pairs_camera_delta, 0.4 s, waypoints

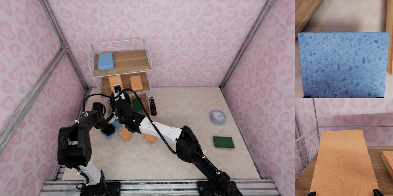R -164 -31 807, -30 -71 64, 96 -22 20, 54. L -245 206 941, 18 47 87, 77 48 -42, 62. Camera 894, -1 -64 -77

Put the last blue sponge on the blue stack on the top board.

R: position x=-19 y=+0 z=+30 rotation rx=+0.2 ry=-1.1 rz=-3.0 grip=-40 | L: position x=+2 y=+9 z=+14 rotation rx=-0.2 ry=-0.8 rz=-0.3 grip=-41
